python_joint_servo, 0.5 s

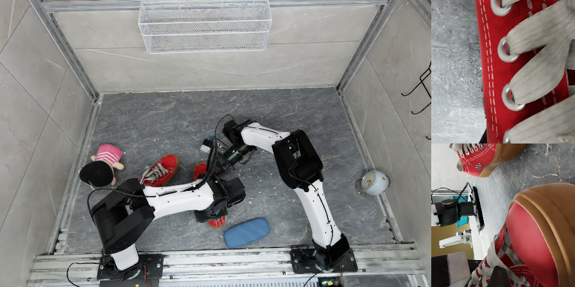R joints 32 138 99 -61 -66 -15, 283 50 58, -53 75 -39, 29 -27 -92, 1. L joints -62 102 62 -53 -8 -75, 157 61 30, 10 12 -99, 23 -97 -10, 20. Camera -102 36 900, 53 -1 -85, -3 -100 -1
right.servo_j([0.552, 2.402, 1.733, -1.057, -1.160, -0.254])
right.gripper.move(0.001)
left.servo_j([-1.081, 1.779, 1.074, -0.933, -0.144, -1.306])
left.gripper.move(0.020)

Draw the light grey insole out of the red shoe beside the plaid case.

right.servo_j([0.553, 2.418, 1.700, -1.010, -1.023, -0.230])
right.gripper.move(0.002)
left.servo_j([-1.072, 1.718, 1.218, -1.096, -0.126, -1.273])
left.gripper.move(0.014)
